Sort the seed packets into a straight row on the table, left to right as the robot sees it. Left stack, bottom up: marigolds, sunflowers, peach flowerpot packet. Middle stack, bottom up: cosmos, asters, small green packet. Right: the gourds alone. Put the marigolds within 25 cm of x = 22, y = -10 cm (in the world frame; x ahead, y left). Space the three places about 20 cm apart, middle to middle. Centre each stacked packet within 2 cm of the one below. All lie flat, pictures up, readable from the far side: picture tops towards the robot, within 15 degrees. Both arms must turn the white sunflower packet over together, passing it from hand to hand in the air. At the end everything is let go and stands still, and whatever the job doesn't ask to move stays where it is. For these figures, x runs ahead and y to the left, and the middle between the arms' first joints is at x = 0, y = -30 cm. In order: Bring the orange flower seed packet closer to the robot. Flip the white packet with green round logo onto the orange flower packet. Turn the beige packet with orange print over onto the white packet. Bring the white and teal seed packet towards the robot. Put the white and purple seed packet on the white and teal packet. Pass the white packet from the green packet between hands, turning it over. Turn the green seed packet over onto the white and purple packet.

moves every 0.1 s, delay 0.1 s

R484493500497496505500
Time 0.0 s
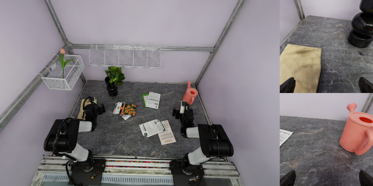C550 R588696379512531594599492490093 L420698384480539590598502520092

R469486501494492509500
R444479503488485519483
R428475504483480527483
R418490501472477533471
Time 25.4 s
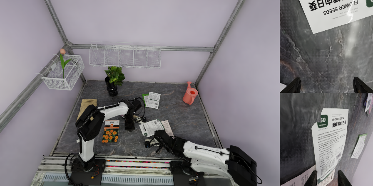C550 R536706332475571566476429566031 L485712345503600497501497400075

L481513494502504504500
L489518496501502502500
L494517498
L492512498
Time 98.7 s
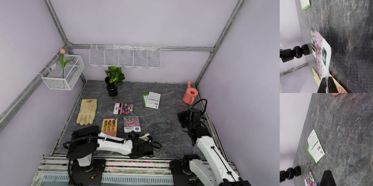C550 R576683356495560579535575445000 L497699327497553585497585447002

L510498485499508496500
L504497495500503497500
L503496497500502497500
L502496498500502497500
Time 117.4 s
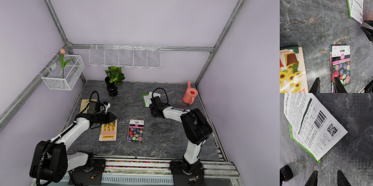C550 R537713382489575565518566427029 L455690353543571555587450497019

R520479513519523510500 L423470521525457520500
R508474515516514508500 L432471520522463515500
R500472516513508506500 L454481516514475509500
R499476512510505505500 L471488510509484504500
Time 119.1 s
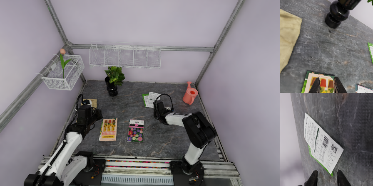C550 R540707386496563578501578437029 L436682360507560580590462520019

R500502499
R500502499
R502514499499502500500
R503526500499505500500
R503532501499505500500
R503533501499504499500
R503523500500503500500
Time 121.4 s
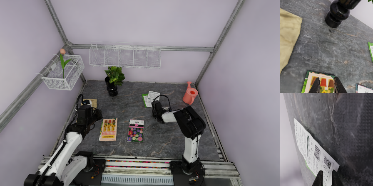C550 R540716392500562579497579439011 L436682359507560580590462520019

R504502495501499499495
R504486497505499499495
R503469500509499499500
R503453507513500499500
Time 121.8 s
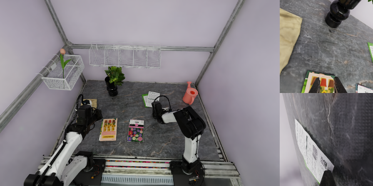C550 R541713392500559581498581441000 L436682359507560580590462520019

R502444514516500500500
R502449517516500499500
R501453521515500499500
R502466517511500499500
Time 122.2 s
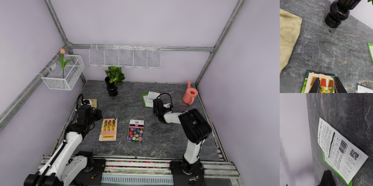C550 R540701396500549587498587451000 L436682359507560580590462520019

R501476511508500499500
R504485506505500499500
R505489504504501499500
R505490504504501500500
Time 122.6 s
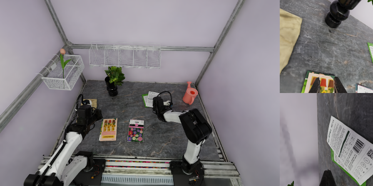C550 R539697398499545589499589455000 L436682359507560580590462520019

R504489504504501500500
R504490503503501500500
R503493502
R502496501
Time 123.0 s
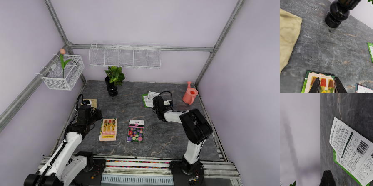C550 R540695399500543590499590457000 L436682359507560580590462520019

hold
hold
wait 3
R504507500493490493507 L516502506500505503500
R507512499486481486507 L533504511500511505500
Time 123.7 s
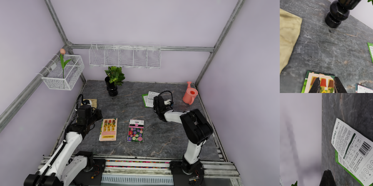C550 R542695399499544590503590456002 L438682360510560579591463517019

R512519498476462479520 L554509524501519508494
R511525494469447476517 L563510535502523511494
R507532489468432482522 L566512546505525512492
R502541479468422491513 L566510551507525512495
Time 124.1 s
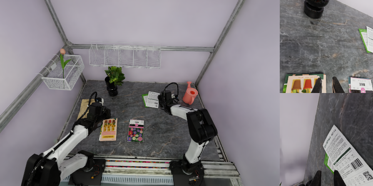C550 R553693406478563574539576448029 L460689368524566572596471494010

R492551472473426502507 L565507555510525511495
R485556463477434511500 L567506557511526510500
R477543458482453513500 L568510557510526509493
R475523464488470512500 L568514555509527509495
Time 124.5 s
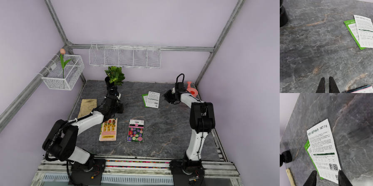C550 R557705405448573543562568460032 L478693383534564569594481472000

R477508472493482510500 L568517553508526508500
R483504482495490508500 L567520552507526508500
R487504487495493506500 L566524551506525508500
R489505489495495505500 L565527550505524508500
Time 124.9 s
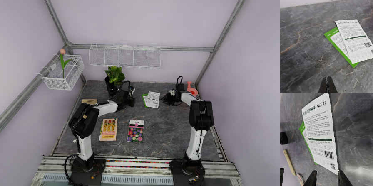C550 R554705400438571534563571467032 L502697405547560565584491447000

R491506491495497504500 L562533547503522508500
R493507494496498503500 L559538544501520508500
R495507496497499501500 L549539535499517507500
R497505498 L540539526497514507500
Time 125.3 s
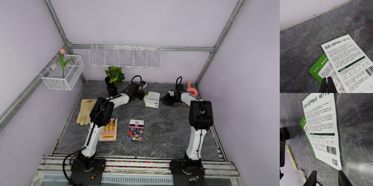C550 R552706398435570530561571466032 L522702424555557561574499433000

R499502500 L522535508495509506500
L510530497494506505500
R501500502 L503527488493504505500
R501500502 L503523491495504503500
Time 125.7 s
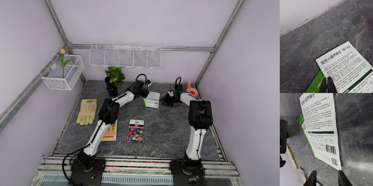C550 R551707398435570530562571466032 L525705426556560557571500430000

L503520493496503502500
L504520493497503502500
L503518494497502502500
L502515495497502501500
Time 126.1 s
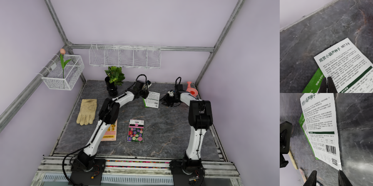C550 R551706398435570530562571466032 L526708424556562555570500429000

L501509497
L499503499
hold
L499498501
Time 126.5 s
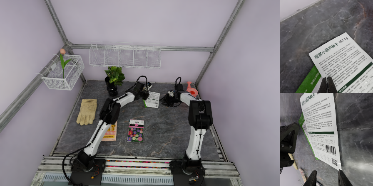C550 R551707398435570530562571466032 L526710424557563553569499428000

L499499501
L499499501
L498499501
L499499501
hold
R500512501500501500500 L501506502501500500505
R500523502 L502514504
R499529501500502501500 L502520504
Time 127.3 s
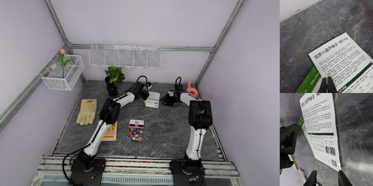C550 R552708400436570532561571467032 L526710424557562554569499428000

R498531498 L501525503
R497523497 L499522501
R497514499 L498518500
R498507499 L498512500
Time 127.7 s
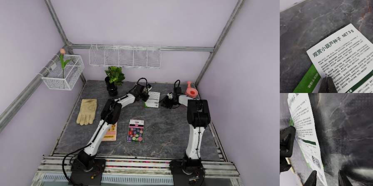C550 R551715400436570532560572465032 L527716424557561554569499428000

R499506497 L498511498
R498507495 L497511497
R497507495 L497511496498499502500
R492507497 L497511496497499502500
